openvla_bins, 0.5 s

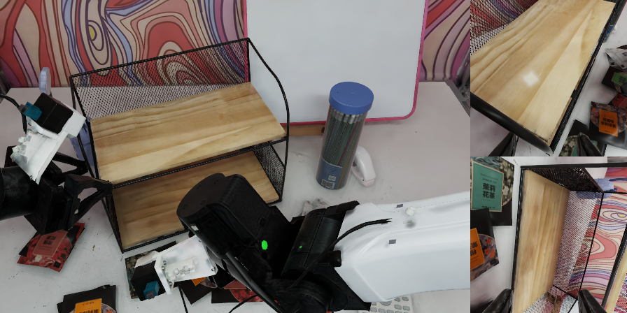R -49 94 539, -45 -7 89, -34 -91 -25, 51. L -191 28 516, 57 -11 81, 74 49 -46, 46. Camera 572, -2 -70 -71

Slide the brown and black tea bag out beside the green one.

128 128 128 128 128 128 141 112 124 97 129 129 129 135
